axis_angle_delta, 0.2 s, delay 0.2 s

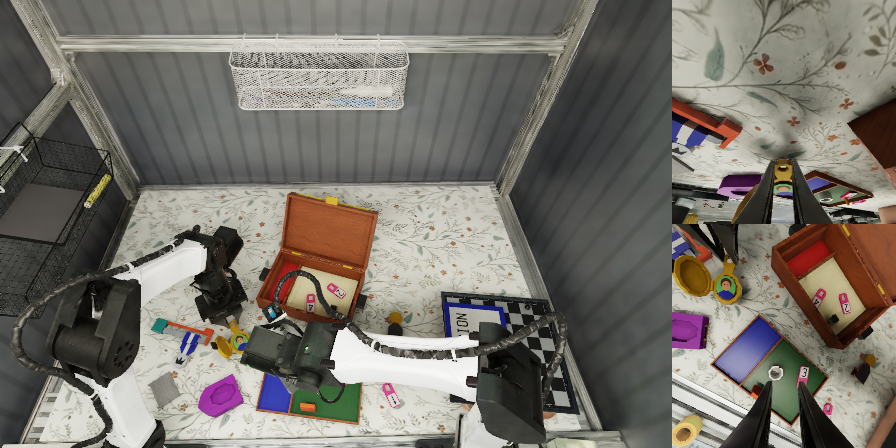R 165 15 130, 46 12 -88, 54 -82 17, 29. L 279 190 44, -16 -8 -98, 49 -87 0, 19. Camera -122 -49 882, 63 -1 -77, -2 -100 0

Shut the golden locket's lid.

right position: 0.0 3.9 2.5; rotation: -0.37 -0.77 0.53 18.2; gripper: 2.7
left position: -0.4 -5.2 2.5; rotation: -0.82 0.51 0.25 10.1; gripper: 0.0
